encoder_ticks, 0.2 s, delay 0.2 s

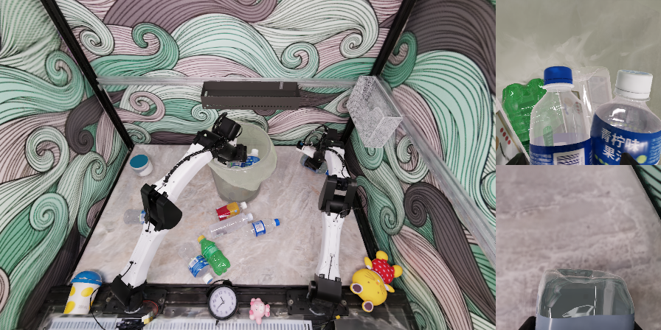R joints -11 156 144 -52 -18 -67, 615 -377 39, 49 21 -85, 78 -55 31, 57. L joints -33 141 152 -66 -1 -27, 492 -27 196, 48 -31 -82, -19 -95 25, 68. Camera -127 -71 879, 64 0 -76, 1 -100 0
1918,3819,3687,1456,1848,1290,57,1669,3653,3777,1297,2037,1740,68

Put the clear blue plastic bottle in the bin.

1916,3778,3699,1392,1840,1306,50,1646,3556,3740,1389,1990,1735,86
